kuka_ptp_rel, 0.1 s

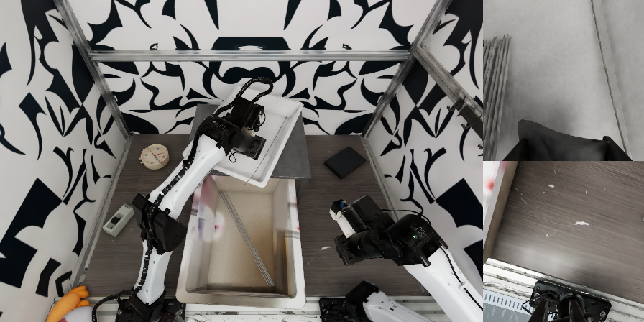R joints 32 51 65 -89 3 13, 125 -238 219, 25 8 -96, 31 -95 0, 20. L joints -36 120 135 -65 -4 -4, 431 7 289, 54 -31 -79, -50 -87 0, 61. Camera -106 48 903, 61 -1 -79, 0 -100 1

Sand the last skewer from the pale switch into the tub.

R: GRIP(21.2)
L: PTP_REL {A1 -0.02, A2 0.08, A3 0.17, A4 -0.07, A5 0.00, A6 0.00}
L: GRIP(56.8)
